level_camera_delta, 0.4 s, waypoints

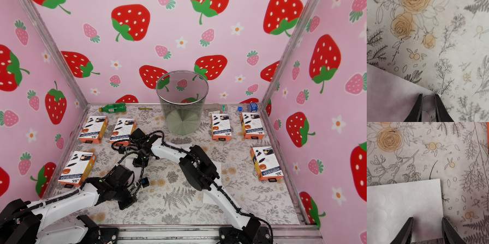R -237 868 447, -50 87 4, 8 -1 100, 41. L -221 869 270, 31 94 15, 44 0 -90, 18. Camera 885, 0 77 63, 100 0 0

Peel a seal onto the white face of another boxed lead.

R503505498499500498501 L499480502508502496495
